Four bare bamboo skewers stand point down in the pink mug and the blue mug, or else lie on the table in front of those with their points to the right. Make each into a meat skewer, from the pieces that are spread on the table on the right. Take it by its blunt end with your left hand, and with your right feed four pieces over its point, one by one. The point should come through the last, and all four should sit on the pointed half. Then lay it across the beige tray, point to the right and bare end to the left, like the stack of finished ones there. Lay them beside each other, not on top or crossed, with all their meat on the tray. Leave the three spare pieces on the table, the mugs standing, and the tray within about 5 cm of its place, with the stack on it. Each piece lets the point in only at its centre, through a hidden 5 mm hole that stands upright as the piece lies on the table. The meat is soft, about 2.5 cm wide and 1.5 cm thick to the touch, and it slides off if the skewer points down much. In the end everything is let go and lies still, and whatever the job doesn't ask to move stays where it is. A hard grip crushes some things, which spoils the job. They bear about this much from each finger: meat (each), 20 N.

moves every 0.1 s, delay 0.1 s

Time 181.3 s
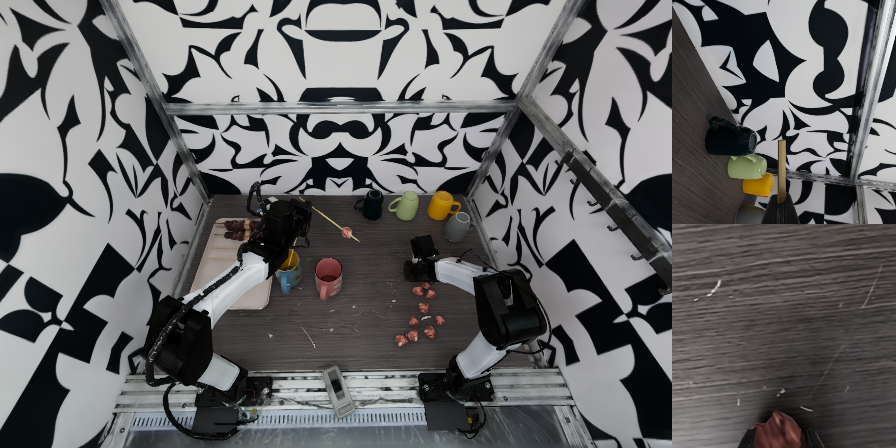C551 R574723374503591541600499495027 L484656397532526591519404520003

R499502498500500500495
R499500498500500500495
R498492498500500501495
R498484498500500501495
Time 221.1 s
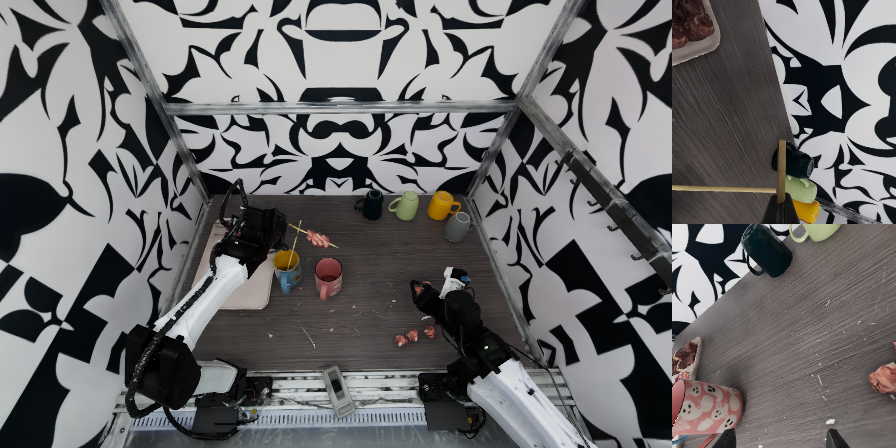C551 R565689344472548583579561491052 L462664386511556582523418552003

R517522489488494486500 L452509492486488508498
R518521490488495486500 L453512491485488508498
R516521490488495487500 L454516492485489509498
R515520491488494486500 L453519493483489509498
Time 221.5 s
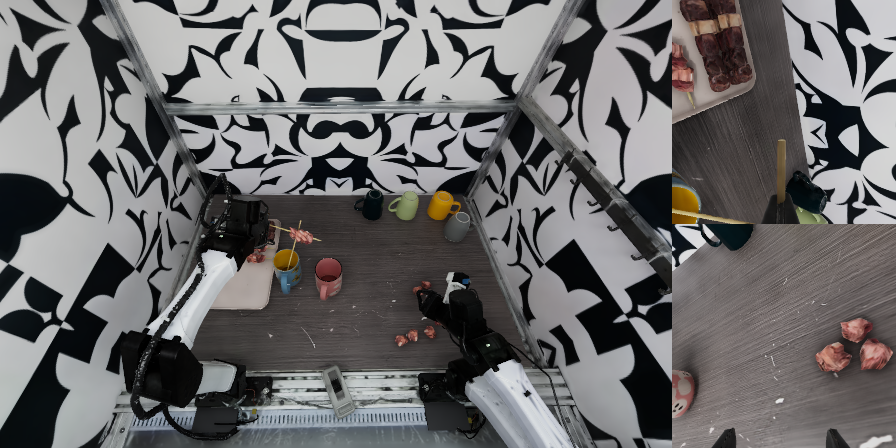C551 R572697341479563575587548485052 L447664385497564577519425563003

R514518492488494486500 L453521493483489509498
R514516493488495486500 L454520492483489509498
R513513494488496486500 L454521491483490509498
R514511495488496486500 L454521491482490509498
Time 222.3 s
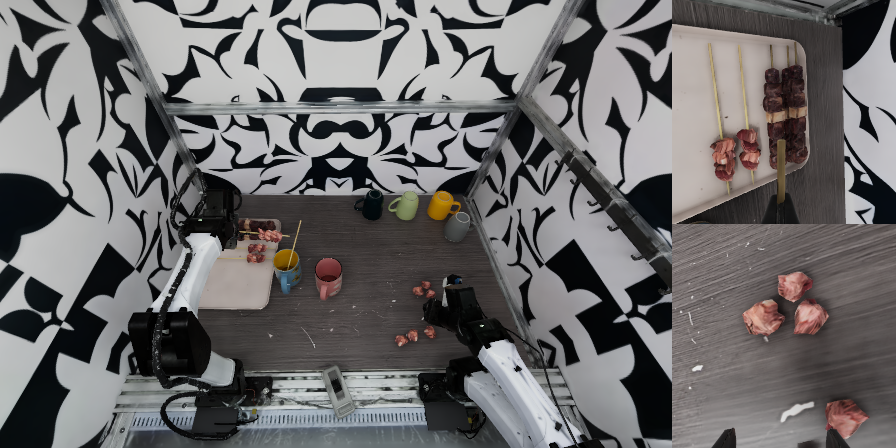C551 R579709336493584553596519482052 L419673383471578556508444583003

R514507497490499487500 L456525490485492507498
R513506497491499488500 L457527490487495506498
R512505498492499489500 L460528490489496505498
R510503499495499492500 L466537492491498503498
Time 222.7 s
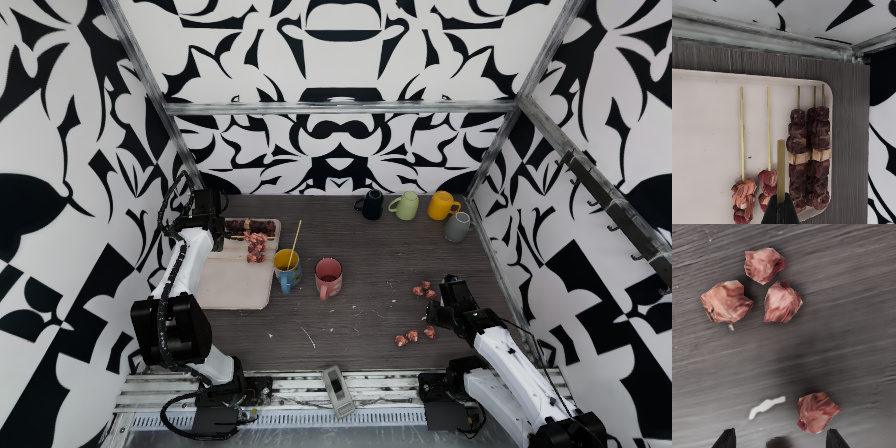C551 R583714334504591542598505481052 L404679381461581545502452588003

R510504499497499494500 L474547493491500502498
R508503499498500496500 L481546495493502501498
R509506498498500497500 L489547499495503501498
R510508497498500497500 L495547502496503500498
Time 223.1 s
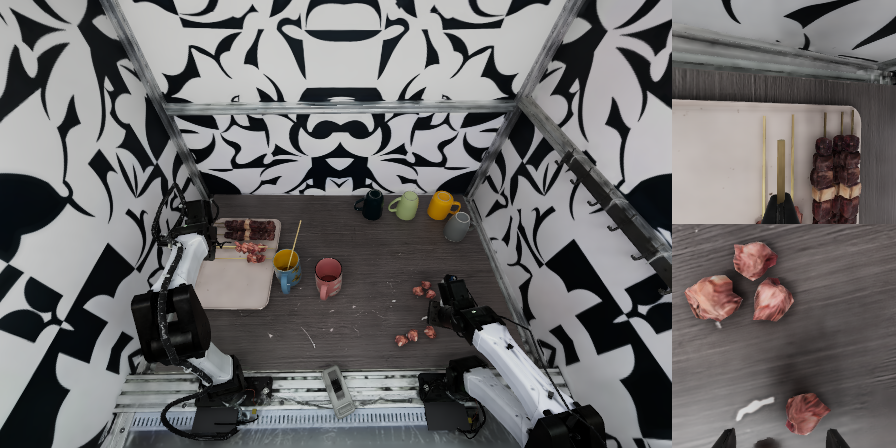C551 R584714334506591541599502483052 L398690379459582540501457590003

R509508497 L498537502497502500498
R505507497 L499536502497502499498
R503505498 L499535501
R503505498 L499539500497501499498
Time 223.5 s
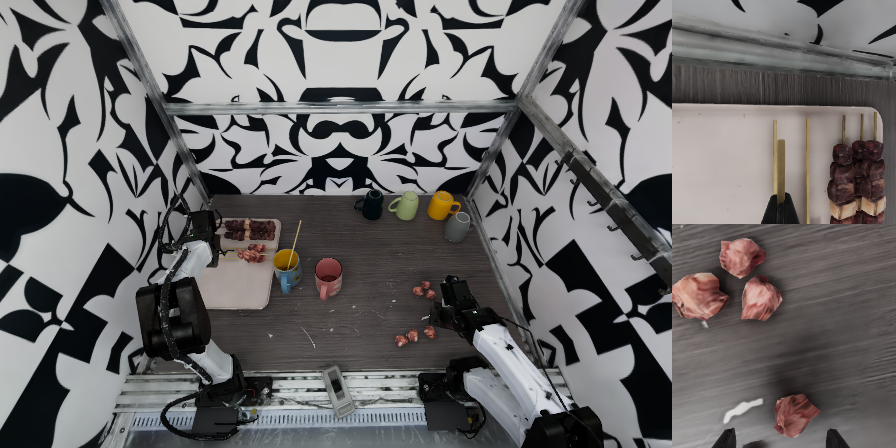C551 R586715334507591541599500483052 L397700379459582541502456590003

R503505498 L499541498496501499498
R503505498 L499537498496501499498
R502504498 L499532499497501499498
R501503499 L499524499497501499498
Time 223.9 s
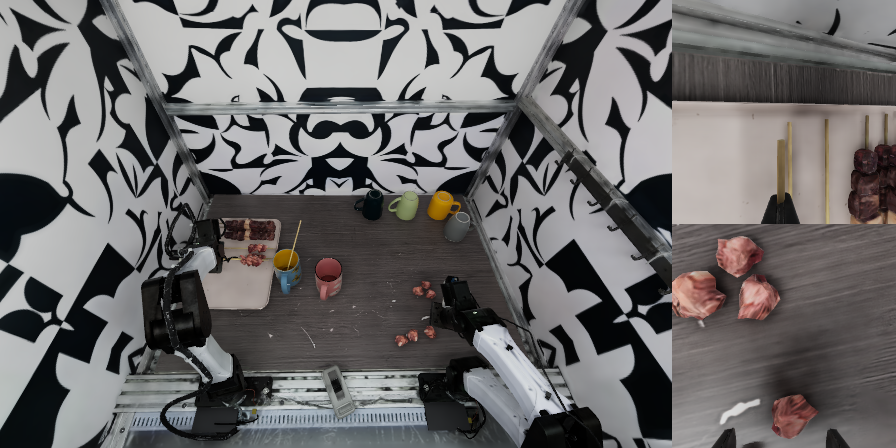C551 R586715333508591541599499483052 L397709380459582541502456590003

R501502499 L499523497496501499498
R500502499 L499522496496501499498
L500522494495501499498
L500524493494501499498
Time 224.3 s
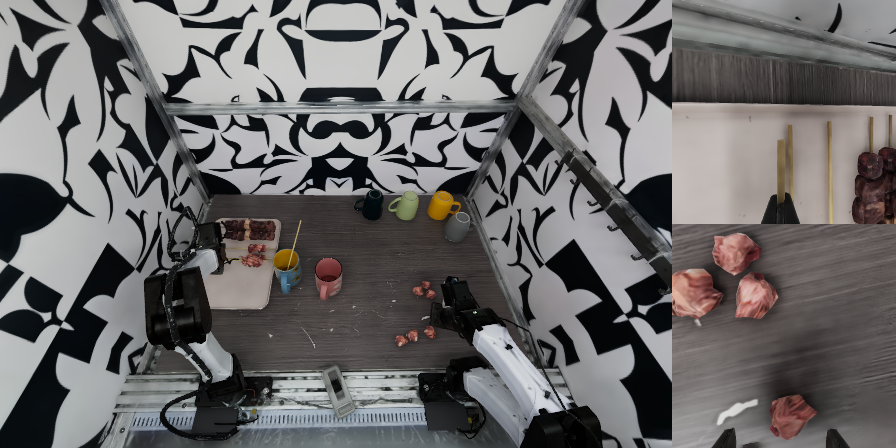C551 R587716333508591540599499483052 L397712381459581542503454589003

L500523494494501499498
L500522494494501499498
L500523493494501499498
L500523492494501499498
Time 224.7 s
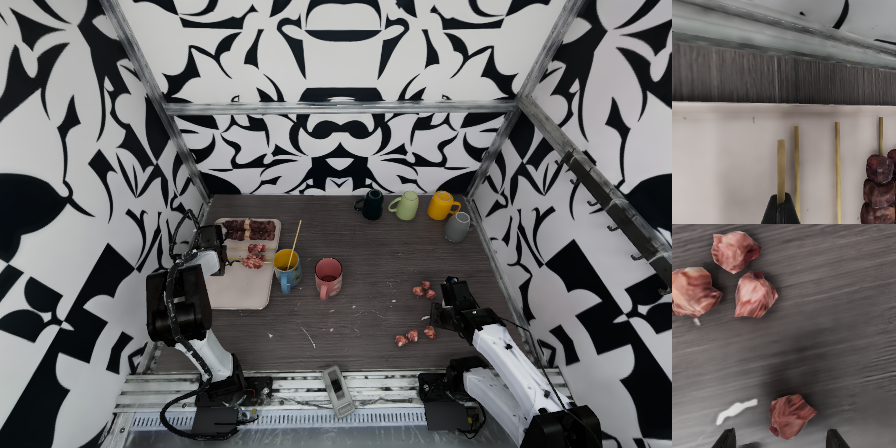C551 R587716333508591540599499483052 L397715381459580543503454589003

L500521492494501499498
L500518492494501499498
L500515493494501499498
L500515492493501499498
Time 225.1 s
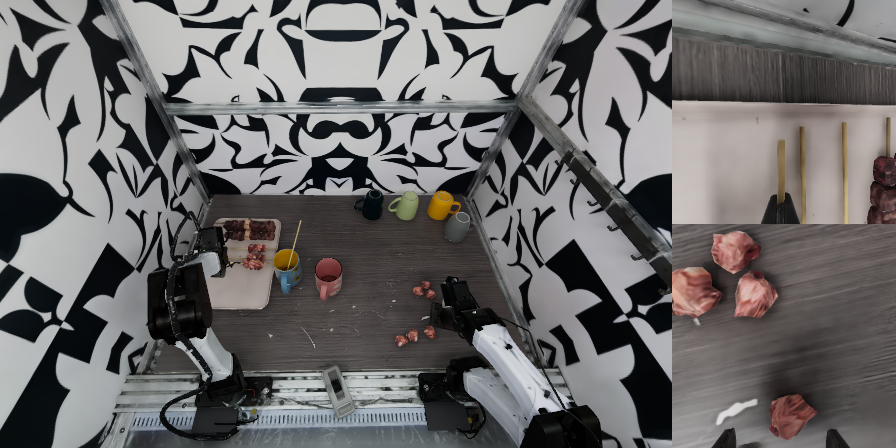C551 R587716333508591540599499483052 L397717381459580543503454589003

L500515492493501498498
L500515492493501498498
L500513492494501499498
L500508494495501499498
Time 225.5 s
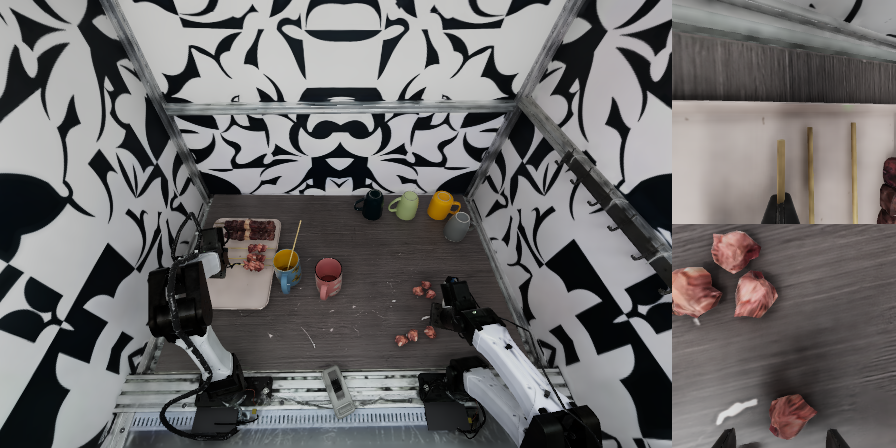C551 R587716333508591540599499483052 L397719380459582541503456590003

L501503496
L501502497
hold
hold
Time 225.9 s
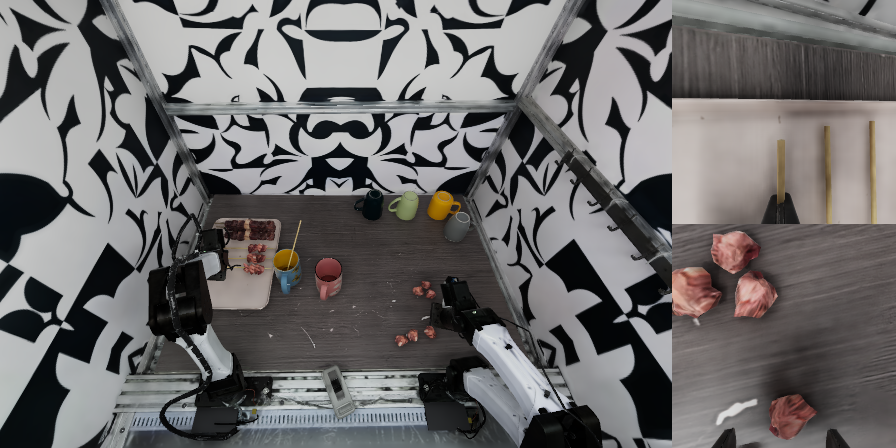C551 R587716333508591540599499483052 L397721379460583538504460591003

L499499502
L499498502
L499498502
L499498502
L500498503
L500498502
L500498502
hold
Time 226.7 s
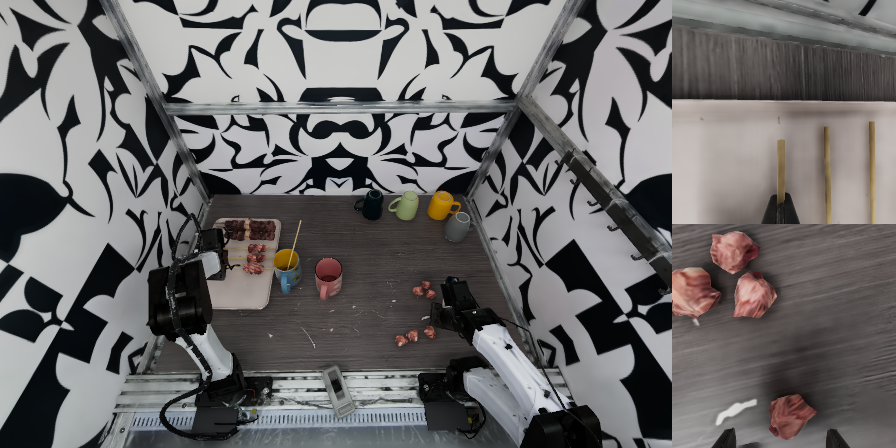C551 R587716333508591540598499483052 L397721379460583538503460591003

hold
L500500500501499500530
L500500500501499500530
L503492497501500500520
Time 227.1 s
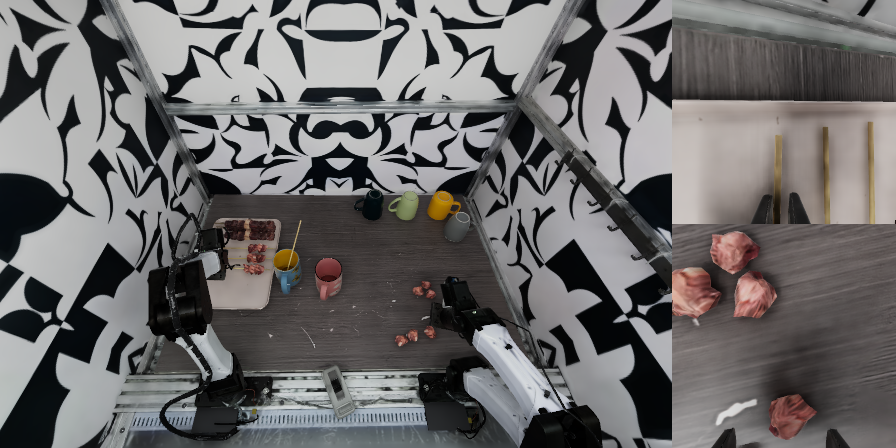C551 R587716333508591540598499483052 L397721379460583538503460591021

L507484494
L512472490
L516461486502501501500
L521457485504505505500
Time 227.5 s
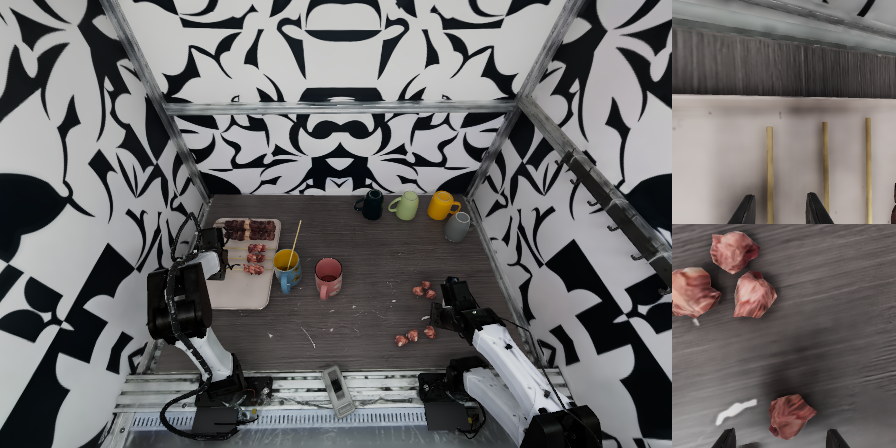C551 R587716333508591540598499483052 L398717378461584538504460591032

L522459483504509508500
L523466479504513512500
L522471477503516515500
L523473479504519518500
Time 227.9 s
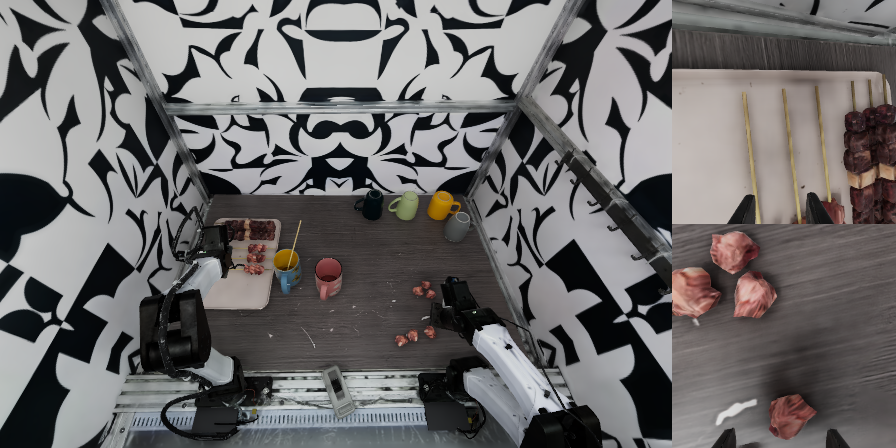C551 R587716333508591540598499483052 L406704375461578549516453587032

L524470484507520519500
L525469487509520519500
L525469489510520519500
L526470490510520520500
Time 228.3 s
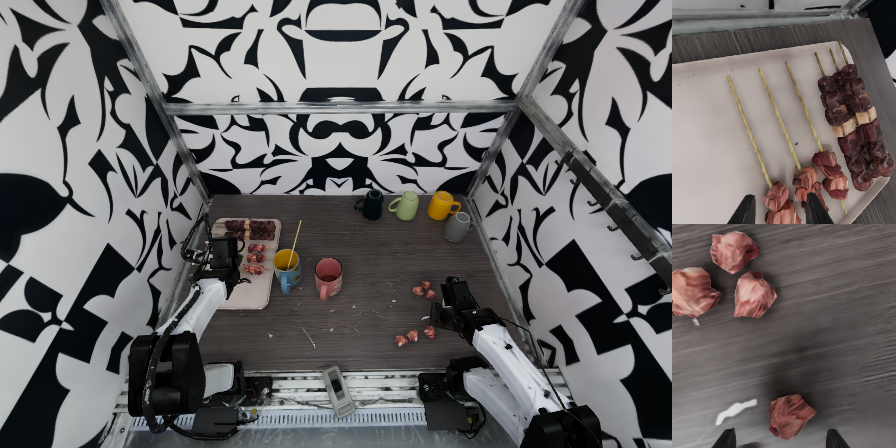C551 R587716333508591540598499483052 L416695369462569562542453578032

L527472491510520520500
L530473493510520520500
L530474494511520519500
L532476497511519519500
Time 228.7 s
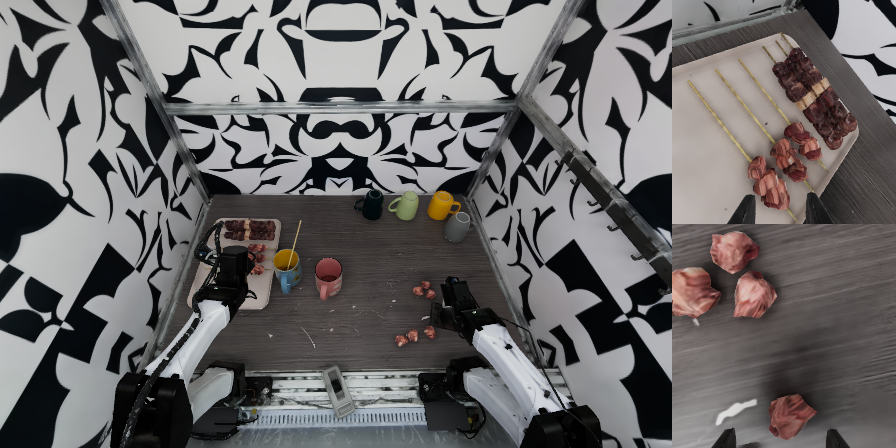C551 R587716333508591540598499483052 L429687366470555578569456558032

L532477499511519519500
L534479503512519519500
L535481505512519518500
L536483509513519517500
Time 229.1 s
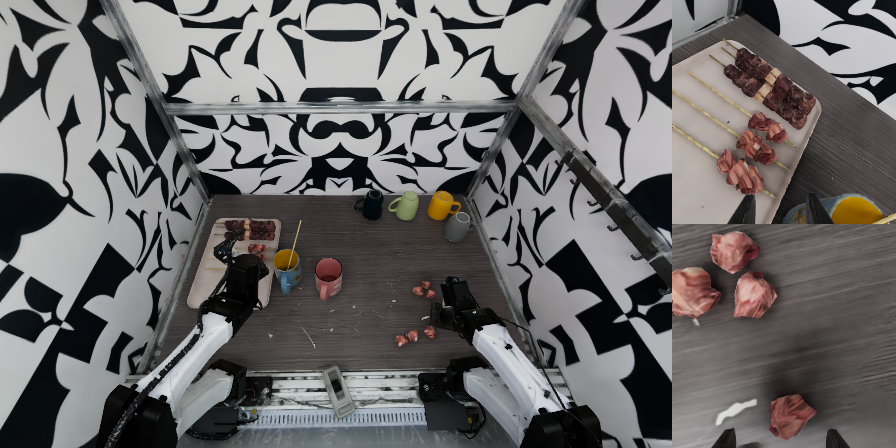C551 R587716333508591540598499483052 L440683365479546586585464539032

L537483511514519517500
L536486515514519517500
L536489516514520516500
L534488516515521515500
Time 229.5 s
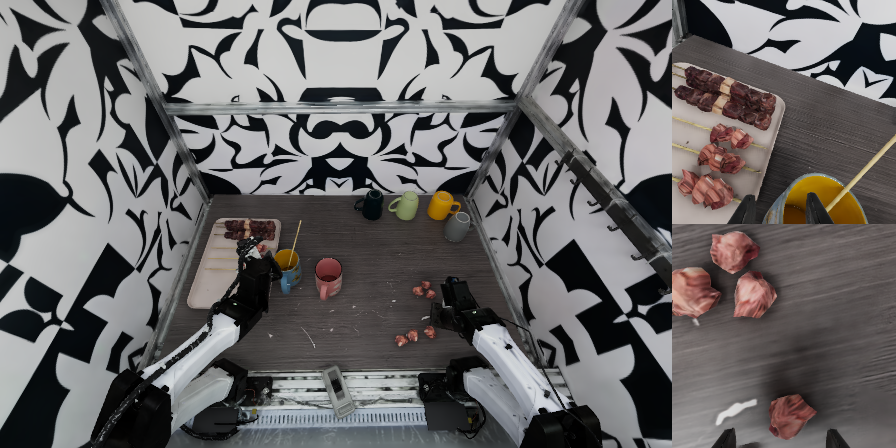C551 R587716333508591540598499483052 L451682368492536593596477518032

L535486515516523515500
L533484513516524514500
L531483512516525514500
L523484507514519510500
